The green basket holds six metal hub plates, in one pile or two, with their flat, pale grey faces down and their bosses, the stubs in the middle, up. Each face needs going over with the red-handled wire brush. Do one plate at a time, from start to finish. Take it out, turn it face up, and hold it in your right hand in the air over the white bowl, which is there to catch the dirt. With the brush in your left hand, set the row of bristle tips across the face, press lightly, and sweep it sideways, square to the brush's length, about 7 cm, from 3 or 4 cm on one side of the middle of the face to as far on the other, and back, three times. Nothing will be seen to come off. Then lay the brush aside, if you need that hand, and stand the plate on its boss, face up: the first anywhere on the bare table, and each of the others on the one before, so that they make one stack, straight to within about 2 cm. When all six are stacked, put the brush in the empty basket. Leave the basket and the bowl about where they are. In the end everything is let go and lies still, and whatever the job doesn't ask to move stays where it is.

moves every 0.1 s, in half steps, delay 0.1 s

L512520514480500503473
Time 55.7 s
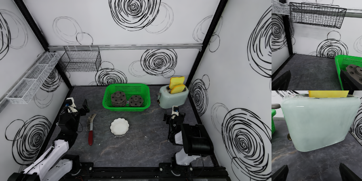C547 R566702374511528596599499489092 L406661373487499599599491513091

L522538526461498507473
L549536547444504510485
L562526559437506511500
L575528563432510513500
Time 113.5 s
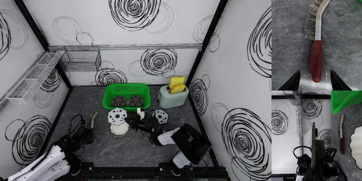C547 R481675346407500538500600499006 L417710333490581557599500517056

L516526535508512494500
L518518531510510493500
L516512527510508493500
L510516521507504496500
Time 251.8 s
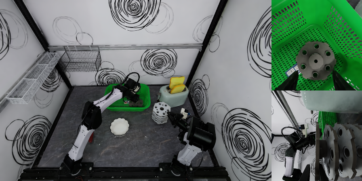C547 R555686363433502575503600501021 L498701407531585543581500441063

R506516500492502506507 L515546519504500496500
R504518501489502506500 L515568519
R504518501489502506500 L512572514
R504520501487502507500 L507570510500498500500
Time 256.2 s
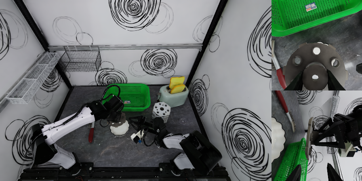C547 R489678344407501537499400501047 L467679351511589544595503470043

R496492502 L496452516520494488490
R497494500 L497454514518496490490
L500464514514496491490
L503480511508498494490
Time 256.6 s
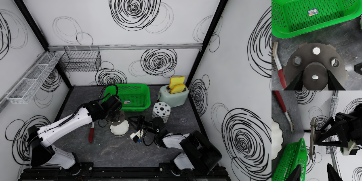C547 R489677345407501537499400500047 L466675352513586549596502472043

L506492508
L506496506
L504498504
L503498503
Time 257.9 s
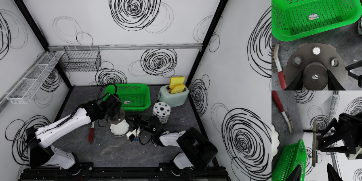C547 R483677347408501538499400500047 L467673353514584552596501472043

R485500510
R485502510499500501500
R483502509
R483504506
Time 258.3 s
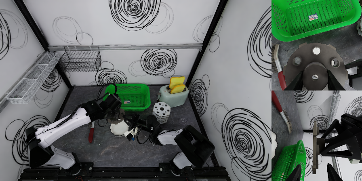C547 R480677348408501539499400500047 L467673353514584552596501472043

R486504503
R493506504500500500495
R497506506500500500495
R500504506
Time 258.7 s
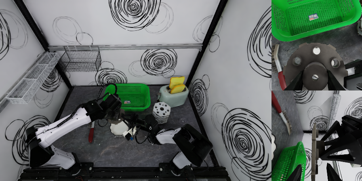C547 R478676348408501538499400500043 L467673353514584552596501472043

R500504503
R502506504
R500504503
R501502501500500500492
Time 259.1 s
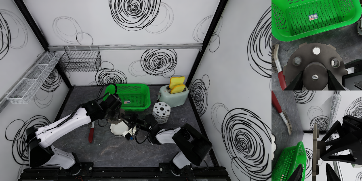C547 R478677348408501538499400501043 L467673353514584552596501472043

R500498500501500501492
hold
hold
hold
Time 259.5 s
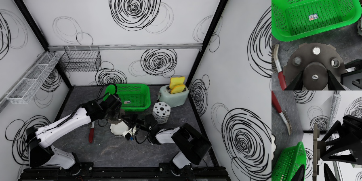C547 R478677348408500538499400500035 L467673353514584552596501472043

hold
R500502500499500499465
R501504499499500499465
R501502499499500499486
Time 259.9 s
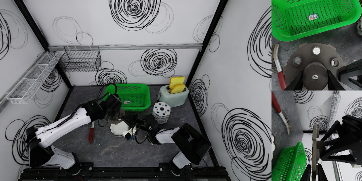C547 R478677348408500538500400500006 L467673353515585551596500472043

R501504499499500499495
R500504500499500499495
R501504499499500499495
R500504500
R501504499
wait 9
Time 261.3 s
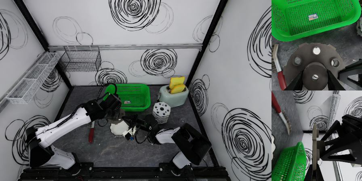C547 R478677348408500538500400501006 L467673353515585551596500473043

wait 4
L499500501501500501515
L499500501501500501515
L499500501501500501513
R497474503509500508495 L500508492
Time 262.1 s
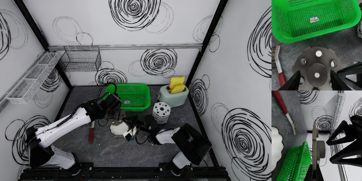C547 R479685347408512538491401510006 L467671355514582555597501474056

R492434509522500518495 L500514486492504503500
R490422510526500522495 L498514484490504502500
R490422510526500522495 L493492482490502502500
R490422510526500522495 L487468479492500503500
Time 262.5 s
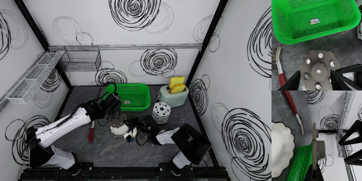C547 R480686347409513538490401511006 L466671355514583554597501474056

R492428509525500521495 L455466466498494496500
R494442506519500518495 L423480454505486491500
R499460501485500524495 L385528435505478491500
R501476499451500531495 L370560428505474491500
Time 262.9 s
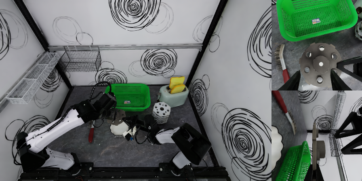C547 R478679348408504539498400505006 L458666348516581557597498476056

R501486496420500540495 L368588438503468494500
R503492494401498546495 L376598448504466496500
R503492494388498551495 L389606460503464497500
R504492493382498554495 L393616467501462499500
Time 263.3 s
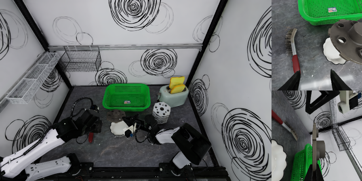C547 R478678348408502539517412544006 L436681336509579560599496490056

R507494493378496552495 L406622477500462500500
R508494491377496554495 L416624483499462501500
R508494491377496554495 L436610489493468504500
R508494491377496554495 L447596491492472506500
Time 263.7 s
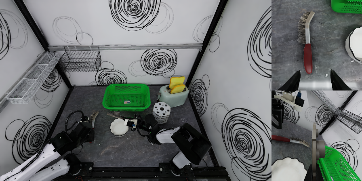C547 R478677347408502539533449580006 L423698332498580560600498505056

R510494490377496554495 L472556498496482502500
R511494491377496554495 L486530500500488500500
R511496488377496554495 L494512503501492499500
R512498487377496554495 L496510502501494499500
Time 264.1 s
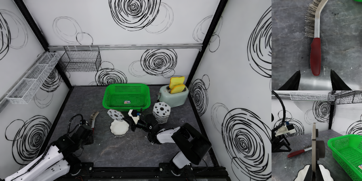C547 R478676347408502539539518590006 L419706331493582557599500513056

R512500487377496554495 L493512499
R515504487377496554495 L491512497
R515506487375496552495 L491510497
R514508488377496551495 L494506497
